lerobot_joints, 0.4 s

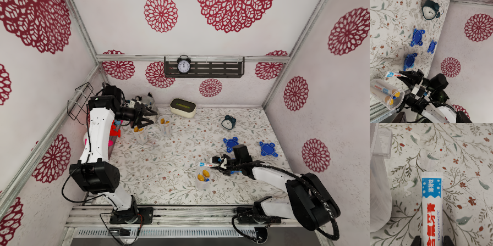R joints 19 76 25 -2 -40 -52, 228 -106 79, 23 76 -60, 97 -14 20, 17. L joints 5 95 107 -83 58 -31, 337 198 354, 26 -82 -51, 28 -44 85, 45. Camera -130 53 879, 64 0 -77, 0 -100 0
{"right_j1.pos": 19.4, "right_j2.pos": 76.2, "right_j3.pos": 24.9, "right_j4.pos": -1.9, "right_j5.pos": -39.6, "right_j6.pos": -52.4, "right_grip.pos": 18, "left_j1.pos": 5.1, "left_j2.pos": 95.4, "left_j3.pos": 107.1, "left_j4.pos": -82.5, "left_j5.pos": 57.8, "left_j6.pos": -30.5, "left_grip.pos": 48}

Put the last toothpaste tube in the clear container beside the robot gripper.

{"right_j1.pos": 25.3, "right_j2.pos": 74.5, "right_j3.pos": 31.9, "right_j4.pos": 13.9, "right_j5.pos": -28.7, "right_j6.pos": -55.8, "right_grip.pos": 13, "left_j1.pos": 5.3, "left_j2.pos": 96.7, "left_j3.pos": 108.8, "left_j4.pos": -84.6, "left_j5.pos": 61.1, "left_j6.pos": -31.3, "left_grip.pos": 48}
